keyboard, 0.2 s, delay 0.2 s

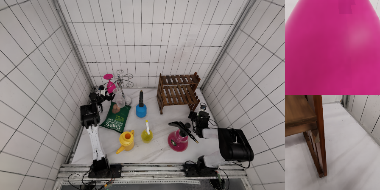R 461 799 501, 34 41 85, 93 -4 -36, 93. L -263 769 713, 63 -4 78, 78 -7 -63, 80. Camera 894, 1 76 65, 100 -2 0

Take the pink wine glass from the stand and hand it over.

L> x41
